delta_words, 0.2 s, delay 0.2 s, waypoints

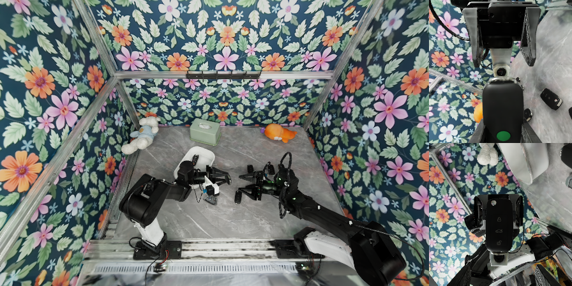R 119 699 343, -95 17 26, 2 85 -52, 58. L 53 722 383, 100 3 4, 0 86 -51, 33. Camera 896, 0 78 63, 100 0 0

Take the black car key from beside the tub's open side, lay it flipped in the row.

R left 31 down 1 away 12 tipaway 0 open 1 L tipaway 0 close 17
